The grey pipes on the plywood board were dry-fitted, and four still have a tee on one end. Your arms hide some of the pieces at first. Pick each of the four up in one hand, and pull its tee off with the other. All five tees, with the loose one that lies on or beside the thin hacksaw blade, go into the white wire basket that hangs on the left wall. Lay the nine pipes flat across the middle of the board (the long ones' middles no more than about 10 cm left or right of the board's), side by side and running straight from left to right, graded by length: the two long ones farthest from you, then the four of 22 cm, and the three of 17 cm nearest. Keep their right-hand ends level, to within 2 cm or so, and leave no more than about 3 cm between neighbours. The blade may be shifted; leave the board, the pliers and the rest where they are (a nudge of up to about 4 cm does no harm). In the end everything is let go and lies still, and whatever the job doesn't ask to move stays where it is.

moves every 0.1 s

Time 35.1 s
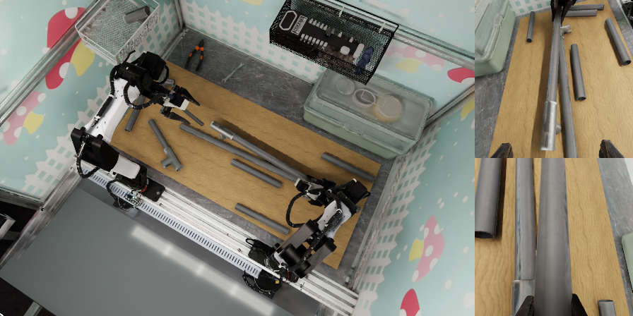C571 R570779327457558569546448572027 L468733371582549470454525415060

R491466508515498508490 L501502499496500500500
R491468508514498508490 L500502499496499500500
R491474507511497509490 L500502499497499500500
R492481505509497508490 L500503499
R494486504507497507490
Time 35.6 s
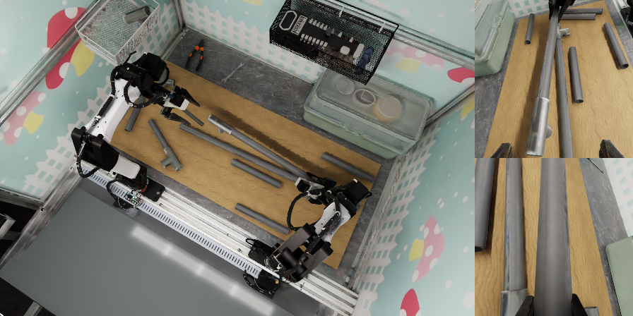C571 R569773329455551573547444568027 L468733370582548469454523414060

R496489503505498505490
R497492503503498503490
R498495502
hold
R499502500
